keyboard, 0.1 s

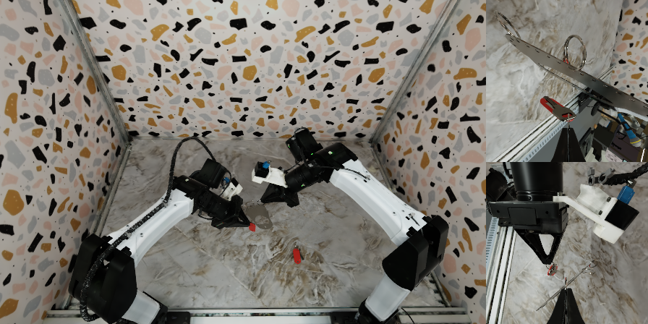R 79 634 392, -68 72 -8, 0 11 99, 2. L 27 698 352, 73 68 -7, 68 -74 -2, 2. Camera 875, 2 77 64, 100 -2 0

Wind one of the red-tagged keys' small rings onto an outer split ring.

R> d9 f3 w1 e2 x2 L> a3 f2 w2 i1 q2 l1 x2
